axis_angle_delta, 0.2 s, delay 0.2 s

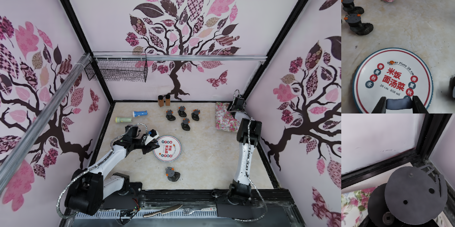R 666 -449 44, 77 -29 -56, -35 -94 1, 55. L 233 142 134, 31 -79 -53, -92 -40 6, 29. Camera -145 37 903, 63 4 -78, 7 -100 1

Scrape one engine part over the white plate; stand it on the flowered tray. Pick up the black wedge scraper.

right position: 0.0 0.0 -1.9; rotation: 0.35 0.65 0.67 0.6; gripper: 1.4
left rotation: -0.53 -0.73 -0.44 0.1; gripper: 0.0
